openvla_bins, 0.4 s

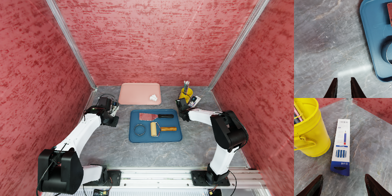R 329 85 878, 52 -8 85, 76 49 -42, 65. L -217 160 745, 8 36 93, 96 21 -16, 20. Camera 797, 1 -63 -77

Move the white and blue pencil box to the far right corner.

143 126 162 128 128 128 193 128 128 128 128 128 128 56
